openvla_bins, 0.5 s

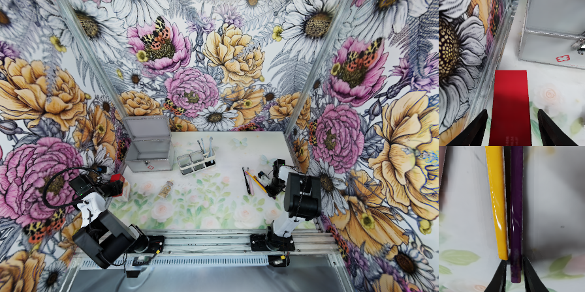R 296 274 935, -1 66 75, 81 -44 40, 23. L -535 200 836, -13 -5 99, 98 -17 12, 67. Camera 902, 0 -65 -76

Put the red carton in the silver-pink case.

128 128 128 128 128 128 63 128 133 138 128 128 128 187
